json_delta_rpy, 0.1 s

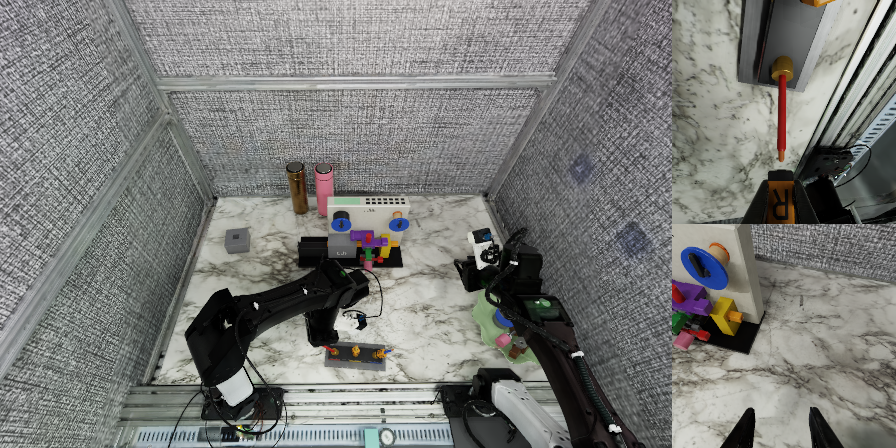R 291 -277 216, 79 20 -57, 24 -97 0, 36. L 126 118 110, -20 22 -96, -97 -19 16, 16. Camera -118 64 887, 63 0 -78, -1 -100 -1

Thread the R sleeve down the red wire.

{"right": {"grip": 0.39}, "left": {"position": {"x": 0.1, "y": 0.3, "z": 0.2}, "grip": 0.00}}
